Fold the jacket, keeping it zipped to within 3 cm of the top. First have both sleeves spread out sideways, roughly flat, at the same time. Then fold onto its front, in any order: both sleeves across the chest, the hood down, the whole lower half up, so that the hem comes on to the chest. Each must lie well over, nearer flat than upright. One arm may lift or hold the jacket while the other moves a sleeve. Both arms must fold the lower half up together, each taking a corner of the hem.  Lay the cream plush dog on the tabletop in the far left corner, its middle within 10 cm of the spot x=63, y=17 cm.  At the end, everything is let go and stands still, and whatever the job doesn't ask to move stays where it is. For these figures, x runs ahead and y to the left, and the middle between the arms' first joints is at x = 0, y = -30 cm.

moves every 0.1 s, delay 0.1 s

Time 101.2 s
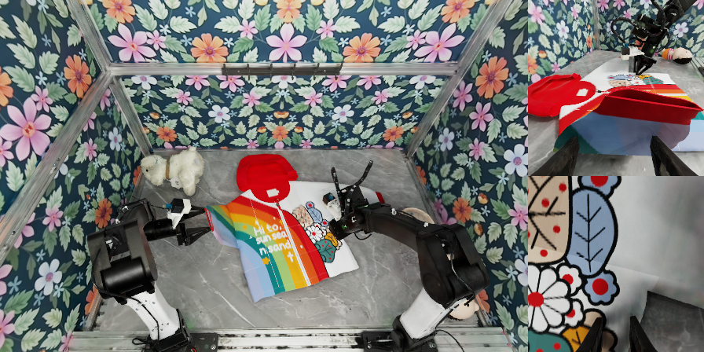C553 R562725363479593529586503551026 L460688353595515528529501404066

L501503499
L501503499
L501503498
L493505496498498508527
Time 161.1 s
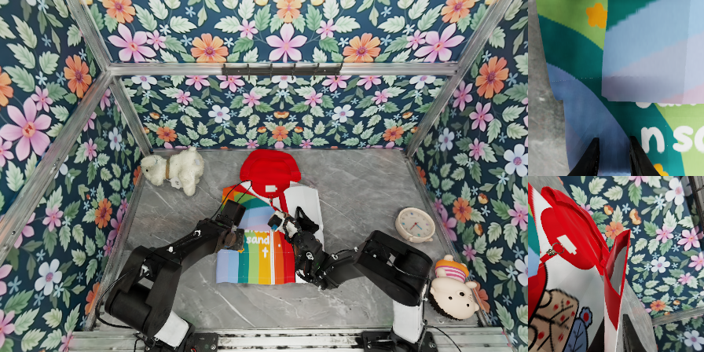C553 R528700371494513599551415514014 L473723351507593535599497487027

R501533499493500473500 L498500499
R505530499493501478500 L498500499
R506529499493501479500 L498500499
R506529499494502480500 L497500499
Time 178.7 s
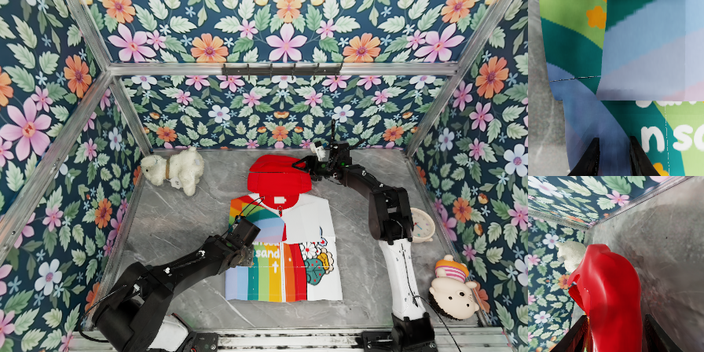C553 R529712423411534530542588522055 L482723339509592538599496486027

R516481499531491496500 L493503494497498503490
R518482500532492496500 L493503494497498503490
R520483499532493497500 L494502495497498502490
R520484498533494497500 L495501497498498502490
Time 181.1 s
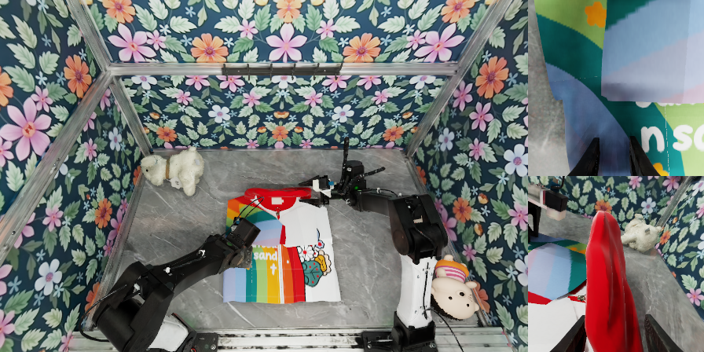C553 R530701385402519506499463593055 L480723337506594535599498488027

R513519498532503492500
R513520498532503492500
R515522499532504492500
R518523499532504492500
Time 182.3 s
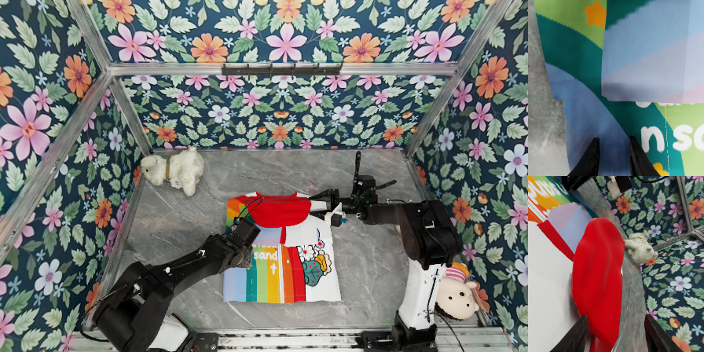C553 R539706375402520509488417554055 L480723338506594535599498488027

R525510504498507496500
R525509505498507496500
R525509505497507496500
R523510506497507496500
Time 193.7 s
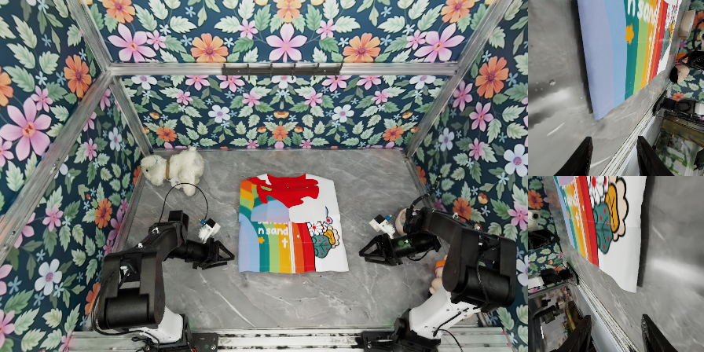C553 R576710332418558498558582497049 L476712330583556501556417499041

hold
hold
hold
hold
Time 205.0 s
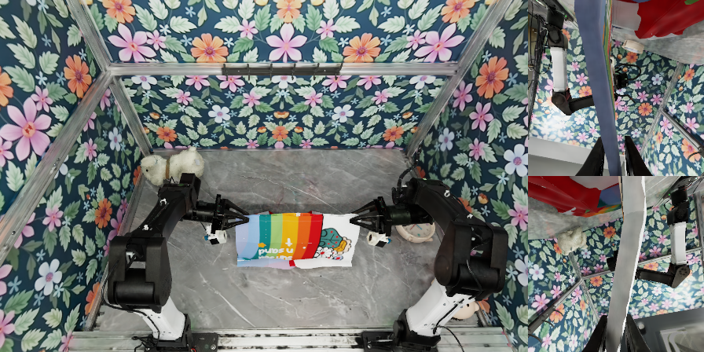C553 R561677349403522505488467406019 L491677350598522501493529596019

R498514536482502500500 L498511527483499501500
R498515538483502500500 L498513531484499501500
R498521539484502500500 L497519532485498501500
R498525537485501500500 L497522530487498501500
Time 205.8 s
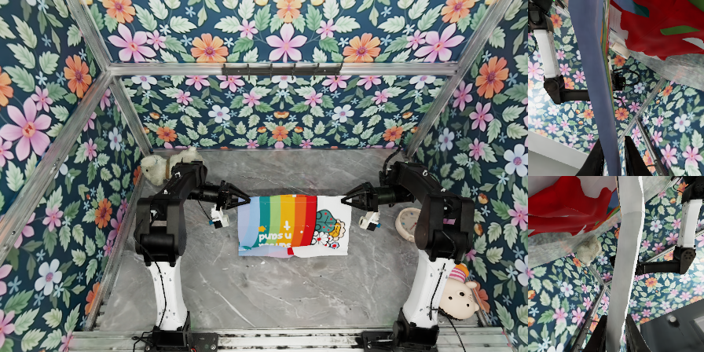C553 R560686370402521502486444418019 L490687370598522498491549587019

R498529520492499498500 L498523517495500502500
R499526517494499498500 L498521512496500502500
R499522514496499498500 L498518510497500502500
R499523513496499498500 L498519509497500502500
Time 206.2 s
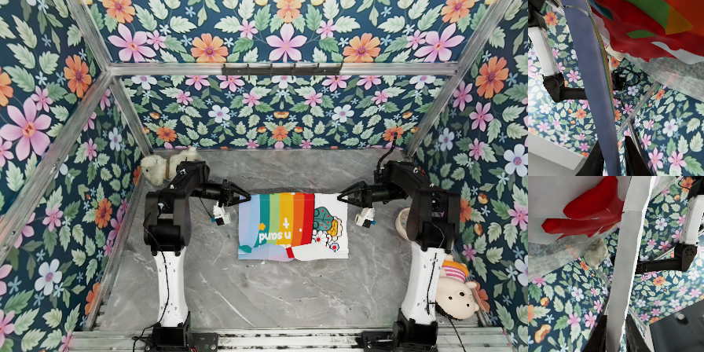C553 R560694378402521501486439422019 L490695378598522497491554584019

R498523510495499498500 L498519508497500502500
R498521509496499498500 L498517506497500502500
R498519508496500498500 L498515505497499502500
R499518508497500498500 L498514505
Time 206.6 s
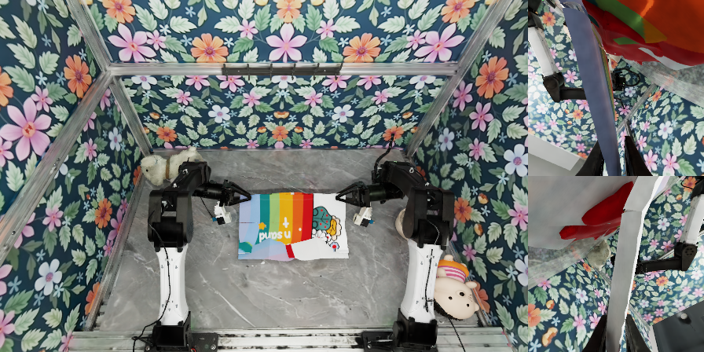C553 R560698380402521501486437423019 L490699380598522497491555583019

R499518509497500498500 L498514505
R498520509497499498500 L498515506
R498519509498499498500 L498515506
R498515506 L498512504
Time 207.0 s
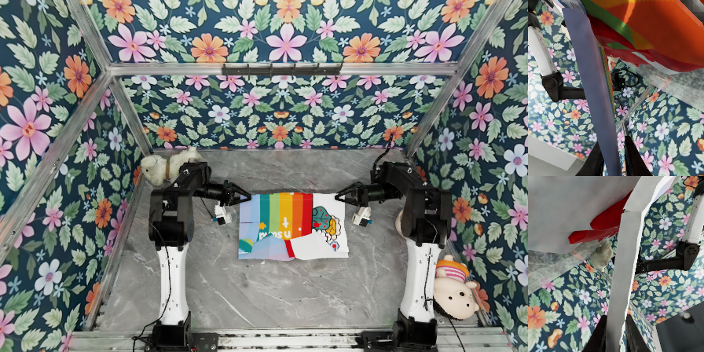C553 R560700382402521501485436425019 L490701382597522497490556582019

R499512504 L498508502
R498511503 L498506501
R498511503 L498507501
R498511503 L498506501
R499511503 L498506501
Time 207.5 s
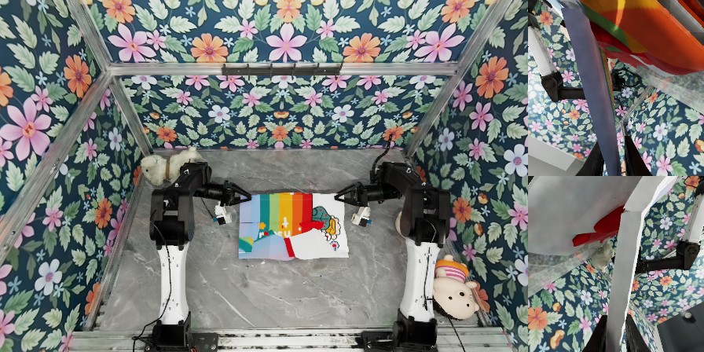C553 R560702382402521501485435425019 L490702382597522497490557582019

R499510503 L498506501
R499510502 L498506501
R500509501 L499504500
R501508501 L500503499
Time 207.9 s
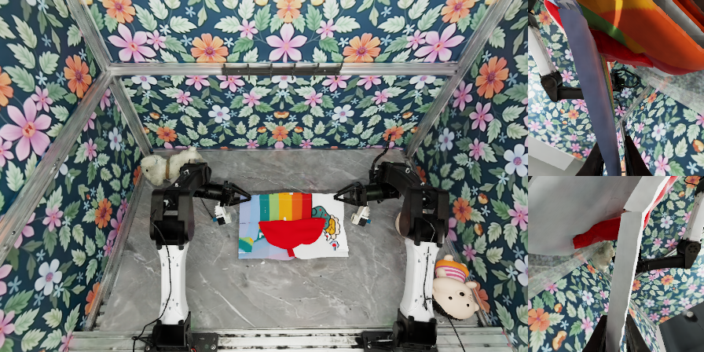C553 R560702383402521501485434426019 L490703383597522497489557581019

R501508500 L500502499
R501507500502499498500 L500502499
R501507499502498497500
R501506499502498497500
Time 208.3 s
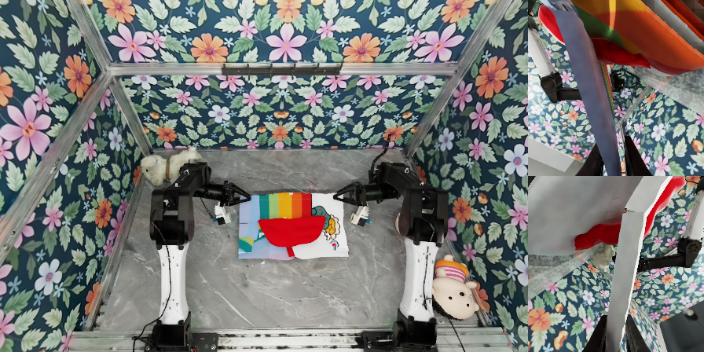C553 R560702384402520501486433427019 L490703383597523497489556582019

R501506499502498497500
R501505498502498497500
R501505498502499497500
R501505498502499497500
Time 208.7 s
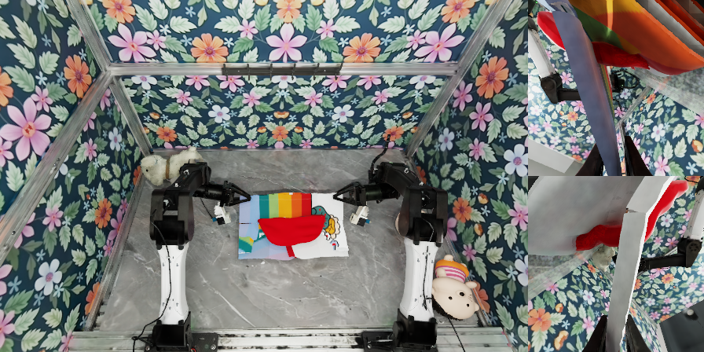C553 R560703384402520501486433427019 L490704383597524497489556582019

R501505498502499498500
R501504497501498497500
R501504497501498497500
R501504497501498497500
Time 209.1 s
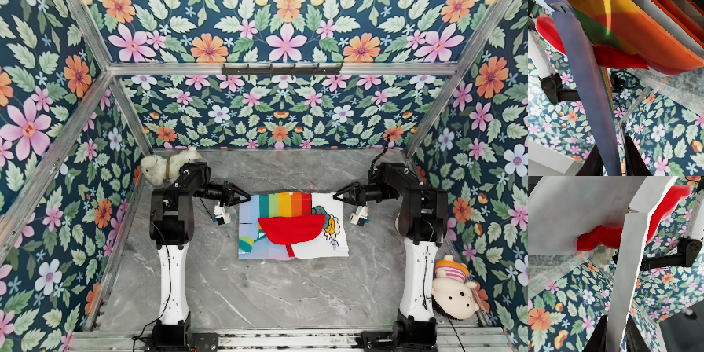C553 R559703384402520501486434426019 L489704383597524497489556582019

R501504497501498497500
R501503497501498497500
R501504497500498497500
R501504497500499497514 L500499499498500499514
R501503497500499497513 L500499499498500499513
R500500498500500499508 L500499499498500499509
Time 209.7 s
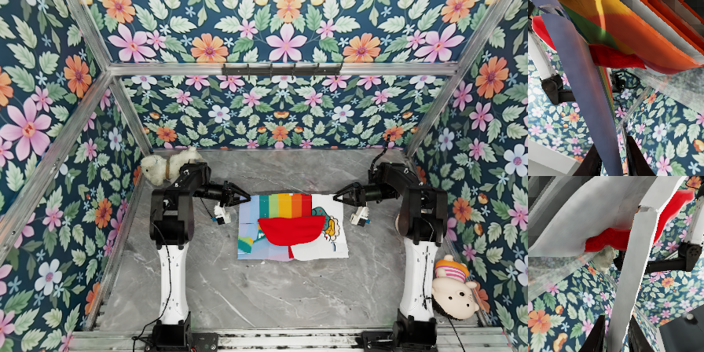C553 R560705383403524499485435425027 L489704383597524497489554583026

R499492500499501503500
R498488501499502505500 L501498501
R498488502498502505500 L501498502
R498488502499502505500 L500497502
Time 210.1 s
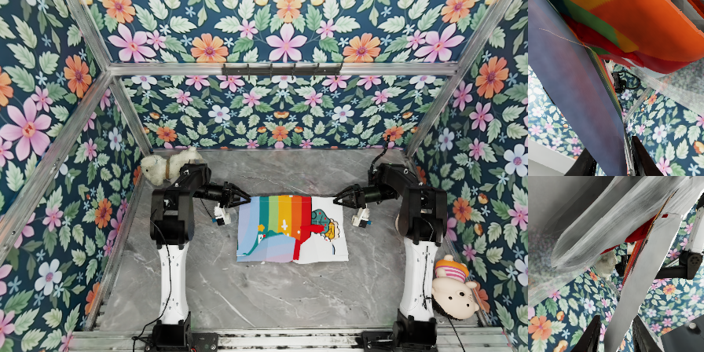C553 R560707383404527498484436425031 L489704382597524497489555583031

R498489502499502504500 L500498501
R512492502500505503500 L486498500497497500500
R527494501501507502500 L473499498496495500500
R538495497501509501500 L461499496495493500500
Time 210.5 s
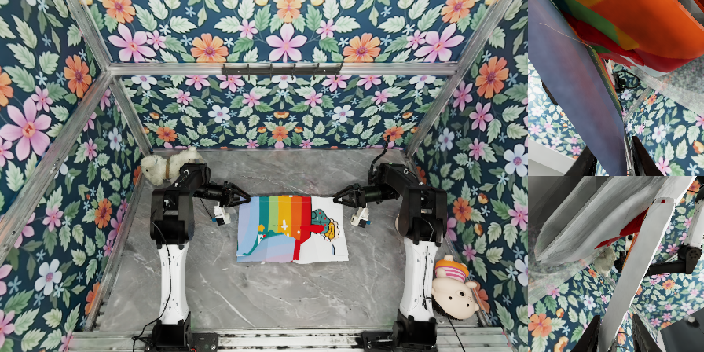C553 R561706383403523500484434426031 L489704382597524497489557582031

R546494495502510500500 L454499495496492500500
R534490480507507499512 L465496480503496500513
R520483468513503498512 L479493466509500501513
R509478461516500497507 L491490456512502501507
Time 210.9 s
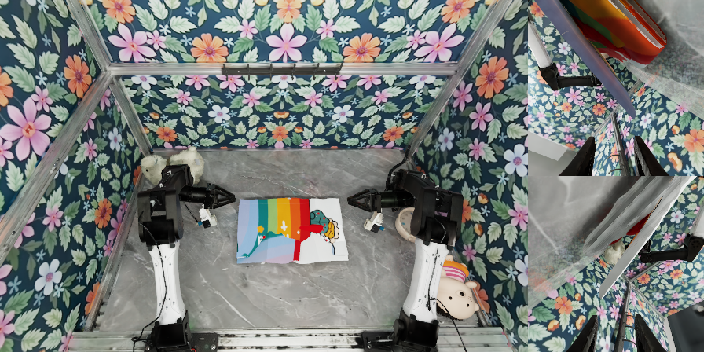C553 R574707380403522511477432430040 L475704381597522505482560578039

R504479474518498496500 L496482467514503502500
R504484479517498496509 L496478474517503503509
R505490480515499496509 L495483478516502503509
R506491478512499496505 L494489475513502503506
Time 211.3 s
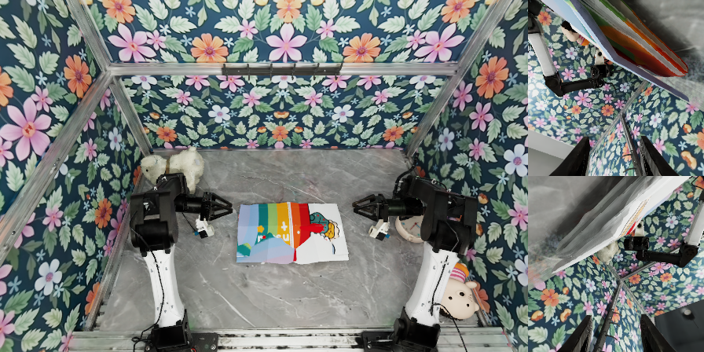C553 R575702371403521513477441423049 L474702371598521505484554583049

R506490481513499496500 L494490479512502503500
R505490486512499495500 L494490483512502503500
R504492486510499496500 L495491485511502503500
R503493487509499496500 L496491485509502503500
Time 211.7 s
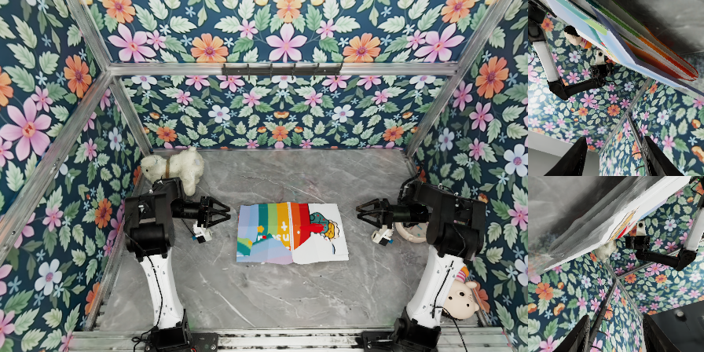C553 R576700367403520515476446419051 L473701366598521506484548586051

R503494488509498496500 L496491485508502503500
R503494488508498496500 L496490484507501503500
R503494488507498496500 L496491485507501502500
R502494489505499496500 L497492488506501502500
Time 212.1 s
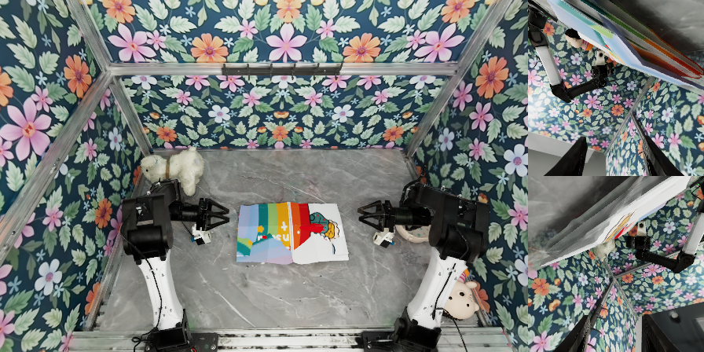C553 R577700364403520517476451416051 L473700363598521507484543589051

R502494491504499496500 L497493491505501503500
R501495493503498496500 L498493492504501503500
R502496495503498496500 L498493493504501503500
R502497495503498496500 L498494494504501502500
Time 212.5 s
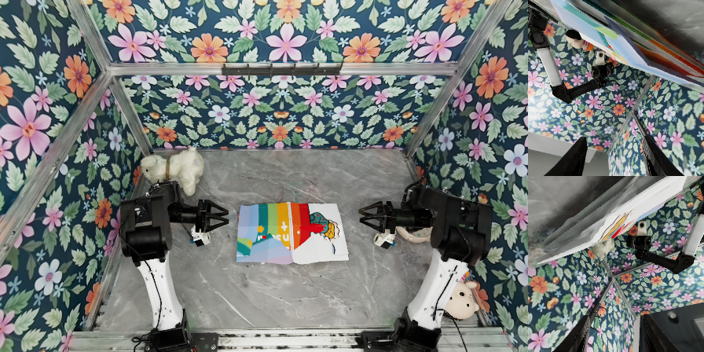C553 R577699363403520517475453416051 L473699362598521507484542589051

R502497495503498496500 L498495494503501502500
R501497496502499497500 L498496495503501502500
R500498497 L498497497
R500501498 L499499498
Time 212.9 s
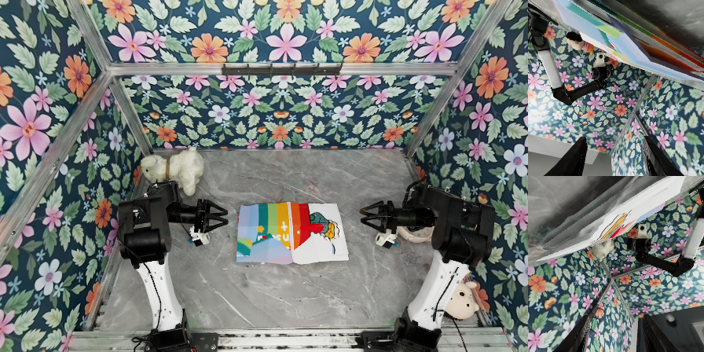C553 R577698362404522517475455414051 L472698361597522508484539591051

R500502500
R500502500
hold
hold
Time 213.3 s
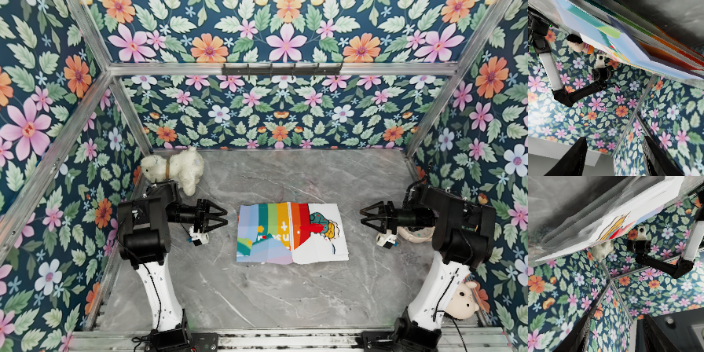C553 R577698361404522516475456414051 L472698361597523507484538591051

hold
hold
hold
hold
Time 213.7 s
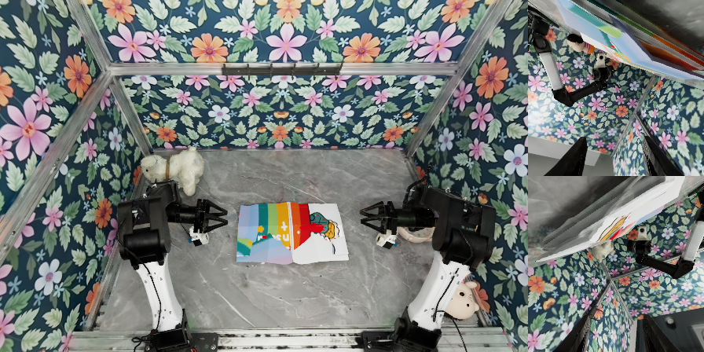C553 R577698361404522517475456414051 L472697360597522507485538591051

hold
hold
hold
hold
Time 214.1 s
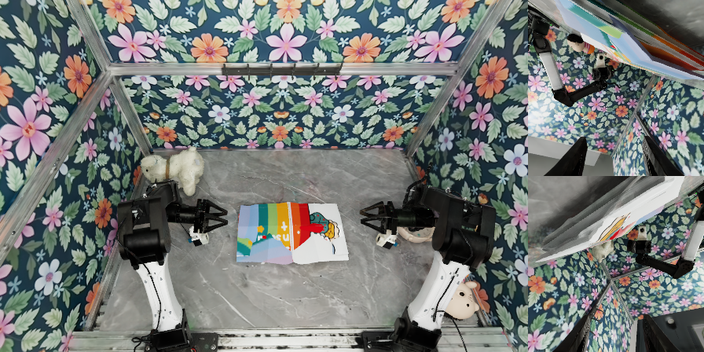C553 R577698361404522517475456414051 L472697360597522507485538591051

hold
hold
hold
hold
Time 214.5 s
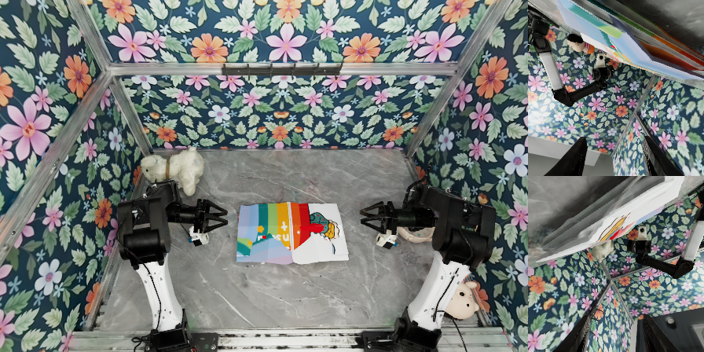C553 R577698361404522517475456414051 L472697360597522507485538591051

done
